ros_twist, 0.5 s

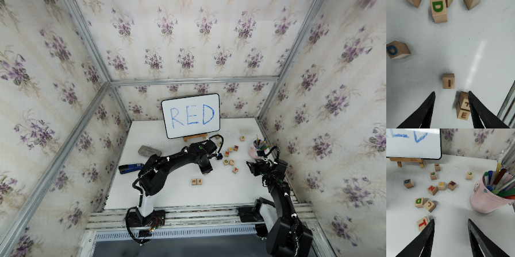R 263 -323 116, 83 24 -51, 27 -96 -1, 53. L 247 -43 84, 7 -27 -96, -96 -28 1, 52. Camera -141 53 910, 66 -2 -76, -4 -100 0

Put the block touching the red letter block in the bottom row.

right_twist: {linear: {x: 0.000, y: 0.000, z: 0.000}, angular: {x: 0.00, y: 0.00, z: 0.00}}
right_gripper: {position: 0.052}
left_twist: {linear: {x: 0.000, y: 0.001, z: -0.001}, angular: {x: 0.00, y: 0.01, z: 0.01}}
left_gripper: {position: 0.052}
